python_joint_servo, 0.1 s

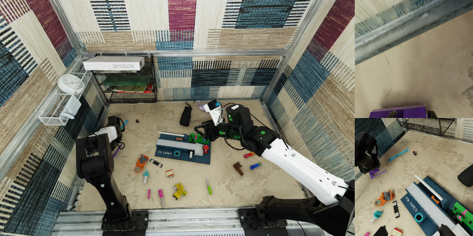R joints 37 73 71 -27 -14 14, 297 -32 304, 53 70 -48, 63 -70 -33, 52. L joints 11 108 66 -33 -29 -48, 355 465 38, 11 53 -84, 91 -40 -13, 28. Camera -109 69 863, 63 0 -78, -2 -100 -1
right.servo_j([0.645, 1.277, 1.234, -0.465, -0.241, 0.239])
right.gripper.move(0.052)
left.servo_j([0.200, 1.883, 1.150, -0.568, -0.509, -0.840])
left.gripper.move(0.028)

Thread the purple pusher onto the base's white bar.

right.gripper.move(0.053)
left.servo_j([0.198, 1.888, 1.146, -0.537, -0.482, -0.821])
left.gripper.move(0.027)
